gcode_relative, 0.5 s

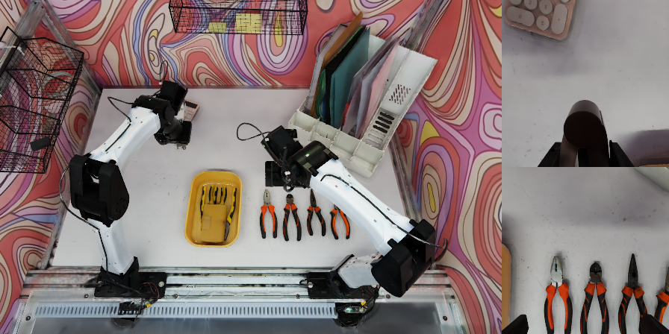R 261 -145 181, 36 -1 -93, 0 -100 1, 84. L 431 187 113, 28 -2 -96, -9 -100 -1, 34. Camera -110 -45 933, 47 0 -88, 0 -100 0

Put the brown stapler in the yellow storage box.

T1 G91 G1 X0.0 Y0.0 Z0.0 A0.0 B0.0 C0.0 S84.6
T2 G91 G1 X-62.9 Y-45.7 Z1.8 A-0.8 B0.5 C-46.0 S0.0
